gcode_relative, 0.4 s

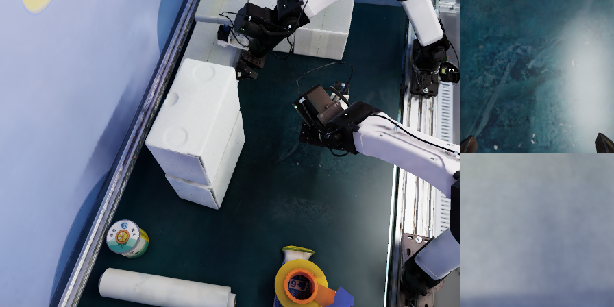R 522 -184 74, 54 -3 -84, 0 -100 3, 96. L 243 25 117, -2 -51 -86, -100 1 1, 96. Camera 304 477 896, 19 -40 -90, -96 -25 -10

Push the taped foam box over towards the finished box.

T1 G91 G1 X0.4 Y0.7 Z0.0 A0.0 B0.0 C0.0 S96.7
T2 G91 G1 X0.0 Y0.0 Z0.0 A0.0 B0.0 C0.0 S96.1
